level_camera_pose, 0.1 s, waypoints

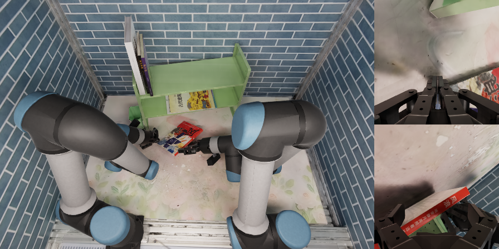R -29 930 483, -84 51 19, -49 -56 -67, 85. L -176 976 553, 40 85 35, 63 -53 56, 1. Camera 1000, -1 83 55, 100 2 0
R493732371416551519451444433085 L456744388540585535563447556001

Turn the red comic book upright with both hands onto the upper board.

R492729374416548525446425461084 L456744388540585535564447556000
